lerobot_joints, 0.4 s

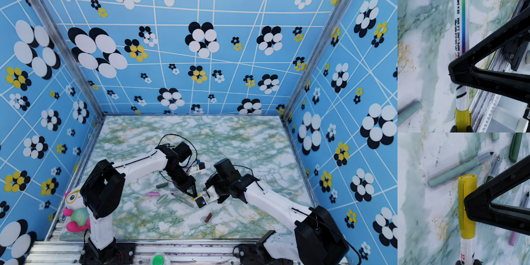R joints 36 75 42 -27 -18 -88, 223 -80 93, 21 54 -81, 72 47 51, 9. L joints -40 111 81 -56 46 4, 201 -26 100, -46 -56 -69, -52 -46 72, 10. Camera -100 -45 895, 62 0 -78, 1 -100 0
{"right_j1.pos": 36.4, "right_j2.pos": 74.9, "right_j3.pos": 42.3, "right_j4.pos": -26.7, "right_j5.pos": -18.2, "right_j6.pos": -88.5, "right_grip.pos": 9, "left_j1.pos": -39.9, "left_j2.pos": 111.5, "left_j3.pos": 80.8, "left_j4.pos": -55.9, "left_j5.pos": 46.4, "left_j6.pos": 3.8, "left_grip.pos": 11}

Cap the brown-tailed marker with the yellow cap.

{"right_j1.pos": 35.8, "right_j2.pos": 74.2, "right_j3.pos": 42.3, "right_j4.pos": -27.5, "right_j5.pos": -17.4, "right_j6.pos": -88.7, "right_grip.pos": 34, "left_j1.pos": -39.9, "left_j2.pos": 111.4, "left_j3.pos": 80.8, "left_j4.pos": -56.8, "left_j5.pos": 46.5, "left_j6.pos": 3.1, "left_grip.pos": 0}
